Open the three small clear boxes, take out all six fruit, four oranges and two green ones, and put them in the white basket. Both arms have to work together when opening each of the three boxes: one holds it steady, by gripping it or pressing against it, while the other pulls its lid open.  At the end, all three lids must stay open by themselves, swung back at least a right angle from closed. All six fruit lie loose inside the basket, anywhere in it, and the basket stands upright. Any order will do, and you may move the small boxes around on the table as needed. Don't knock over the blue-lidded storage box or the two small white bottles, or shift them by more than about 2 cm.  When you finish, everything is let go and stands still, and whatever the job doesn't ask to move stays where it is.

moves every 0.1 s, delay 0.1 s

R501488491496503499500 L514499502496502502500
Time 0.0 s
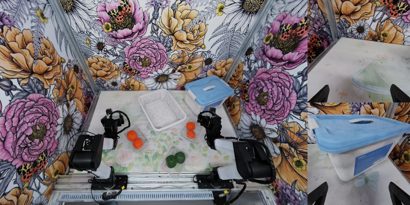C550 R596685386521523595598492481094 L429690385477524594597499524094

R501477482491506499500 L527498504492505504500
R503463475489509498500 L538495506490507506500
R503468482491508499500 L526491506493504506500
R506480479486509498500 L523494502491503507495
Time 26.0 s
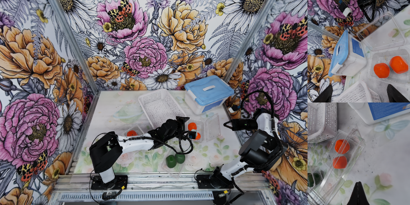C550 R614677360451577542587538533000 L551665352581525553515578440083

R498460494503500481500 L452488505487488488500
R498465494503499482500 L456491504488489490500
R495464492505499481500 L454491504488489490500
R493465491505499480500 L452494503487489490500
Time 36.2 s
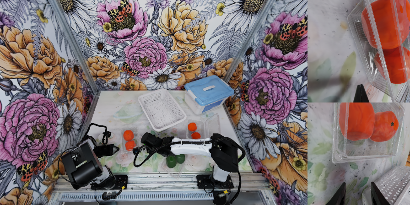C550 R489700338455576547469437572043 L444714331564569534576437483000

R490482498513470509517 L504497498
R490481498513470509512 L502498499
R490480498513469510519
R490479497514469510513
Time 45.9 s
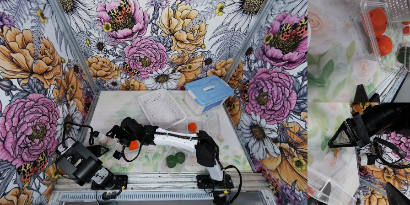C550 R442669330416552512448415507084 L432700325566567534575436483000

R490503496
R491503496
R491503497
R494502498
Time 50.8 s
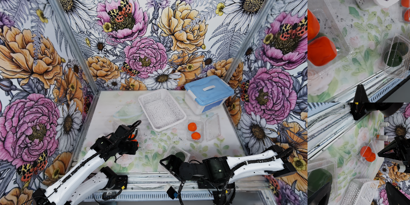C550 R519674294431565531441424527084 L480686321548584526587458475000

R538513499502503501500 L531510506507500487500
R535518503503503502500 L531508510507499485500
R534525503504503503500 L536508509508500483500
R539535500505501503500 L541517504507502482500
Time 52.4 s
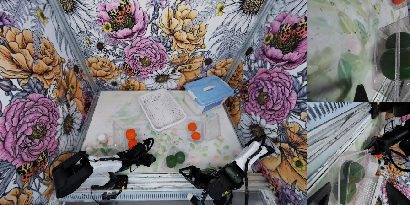C550 R541694291420551532452414519084 L506714315574565517566433467000

R500500502 L517490503505501487500
R500499502 L516491502505501488500
L515491502505501488500
L513489502505501489500
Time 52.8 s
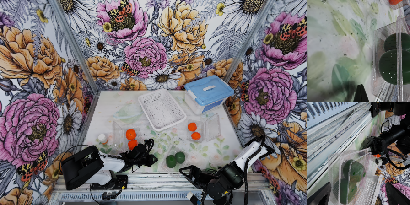C550 R541694291420550532454414519084 L508717315577562517563430465000

L510487503505500491500
L509484503505500491500
L507486502504500492500
L506487502504500493500
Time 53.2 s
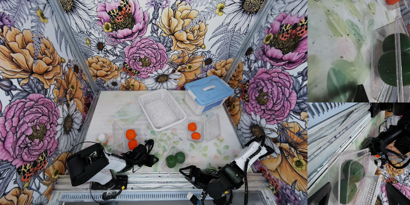C550 R541694291420550532453414519084 L509716315579559517561429465000

L505488501503500494500
L505490501503500495500
L505490502503500495500
L504492502502500496500
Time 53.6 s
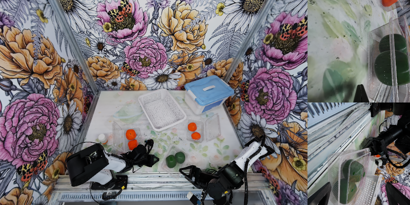C550 R541694292420550533453414519084 L510715315581556517558428463000

L502495502502499498500
L501497501
hold
L499501501
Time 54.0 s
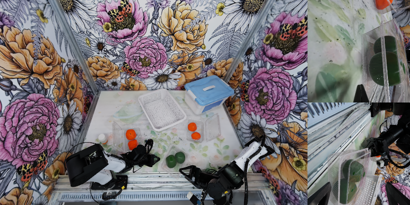C550 R541694292420550533453414519084 L511713315582554518556426462000

L498503501
L499503501
L499503501
L499502501
L499502501
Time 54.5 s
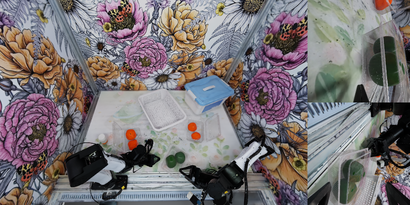C550 R541694292420550533453414519084 L511713316582554518556427462000

L499502500
L499502500
L499502500
L499502500
L499502500
L499502500
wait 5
R497502501 L505500498
R495503503 L509500496
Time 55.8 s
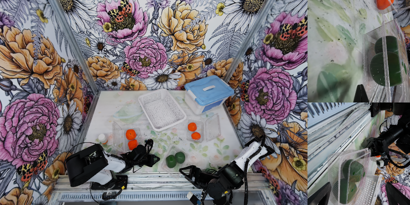C550 R541694292420550533453414519084 L511714315582555518557427463000

R493503503 L513498496
R492501500 L515494499
R491500497499496501500 L514490504501498496500
R490500497499496501500 L511489506501498495500
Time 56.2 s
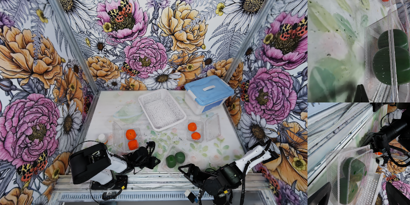C550 R539696295422551536453414520084 L512716313580558516559429463000

R489501498499496501500 L508489506501498495500
R490501498500497501500 L508489505502499496500
R492500496500496500500 L508490505502499496500
R494498494500496501500 L507490505502499496500
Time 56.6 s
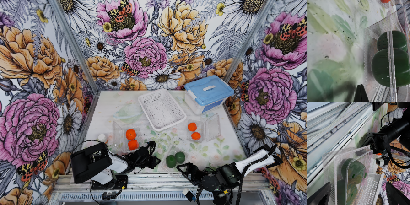C550 R538697295422551535453414519084 L513716313580557517559428463000

R496497495499497501500 L507491504501499496500
R497498496 L505493502
R497499496 L503496501
R498499497
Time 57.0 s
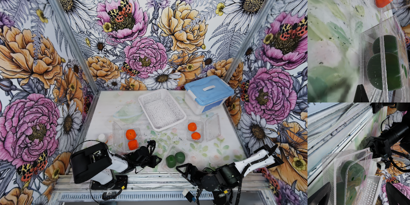C550 R537697295421551534453414519084 L515713314582554518557427463000

R499499498
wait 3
R500499500
R500498500
R500498500
R500498500
R500497501
R500497501
R500497500
R499497500
R500497500
R500497500
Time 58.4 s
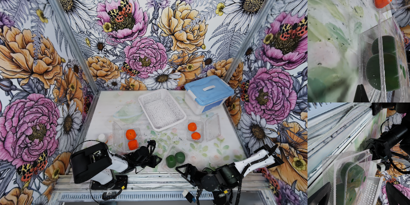C550 R537696294420551533453414519085 L515713314582554518557426463000

hold
hold
hold
hold
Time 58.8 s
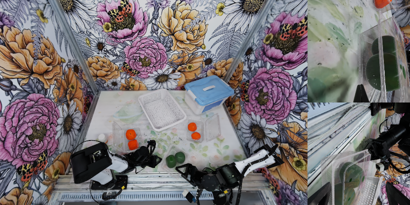C550 R536696294420551533453414519085 L515713314582554518557426463000

hold
hold
hold
L502500498
L505500496
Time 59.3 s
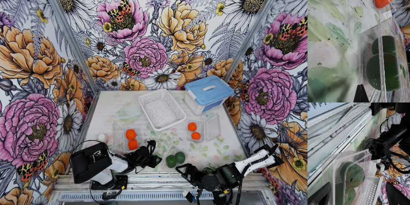C550 R537696294421551533453414519085 L515713314582554518557427463000

L508500495
L509500496
L509501498
L508500498
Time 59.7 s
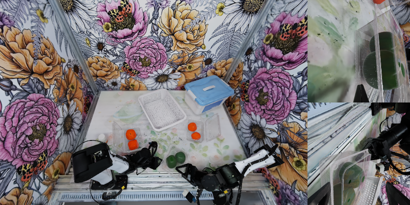C550 R537696294420551533453414519085 L517714312582555517557427462000

L507499499
L505498500
R497501502 L505497500
R495500504 L505496499
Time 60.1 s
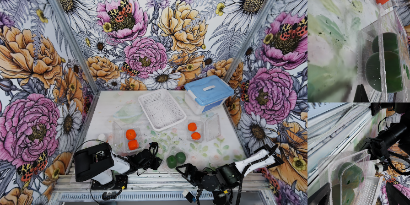C550 R537696294420551533453414519085 L517714312581556519559428463000

R494500504 L505496499
R492499504 L506496498
R491499504 L506496497499503498500
R491499503 L506495497500503498500
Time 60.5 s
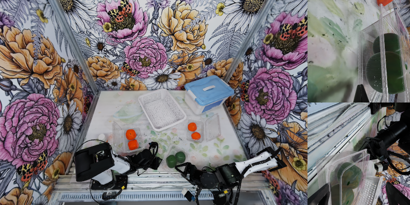C550 R535695296421551534453414520085 L518714312580556520559428464000

R493501500 L504496498
R494500497 L498501500
R496499498 L495505501
R497500499 L495505501
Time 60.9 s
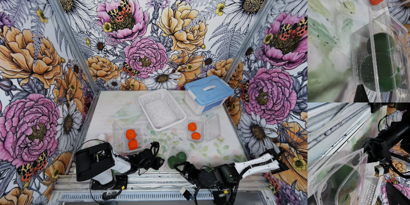C550 R534695297421551534452414519085 L520712311583553518556426462000

R498500499 L495505501
R498500498 L495505501
R498500499 L495505501
L495505500
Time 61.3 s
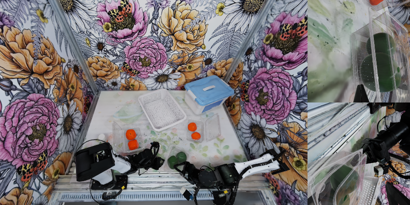C550 R534695296420551533453414519085 L520712311583553518556426462000

R499502500 L496504500
R500503500 L497503500
R501503500 L498501501
R501504500
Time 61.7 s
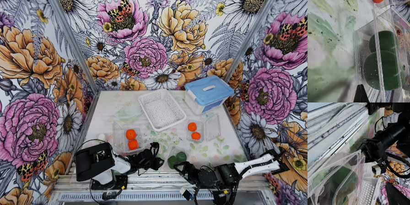C550 R533694296420550533454413519085 L519713311582555517557427462000

R501504500
R501504500 L500498501
R501503500 L501498501
hold
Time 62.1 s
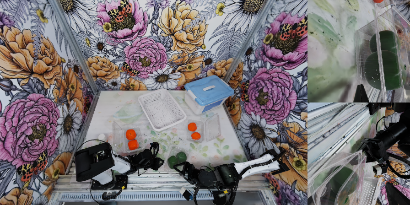C550 R533695296420551533453414519085 L519713311582555518557427462000

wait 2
R500489501 L501500500
R499477501 L502500499
R496466503 L502500499
R493458504 L502500499
